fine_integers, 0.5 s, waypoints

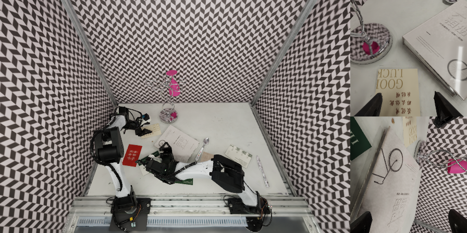R 270 120 92, 92 2 -40, 40 8 91, 92. L 435 249 93, 26 -75 -61, -96 -28 -6, 67. Camera -108 61 881, 63 1 -78, 0 -100 -1
27015,12027,9172,14251,15645,9532,9238,43498,24894,9277,19359,-14984,10142,6725

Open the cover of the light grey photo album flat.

27667,12687,6629,14833,15523,9833,9260,43496,24890,9213,19319,-15023,10087,6747
